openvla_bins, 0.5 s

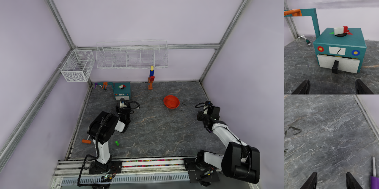R 459 154 890, 18 -8 98, 97 18 -16, 40. L -162 71 940, -28 -62 73, 96 -18 22, 67. Camera 873, 0 -63 -78

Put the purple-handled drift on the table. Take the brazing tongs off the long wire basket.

150 140 111 99 128 144 105 172 107 134 144 132 139 175
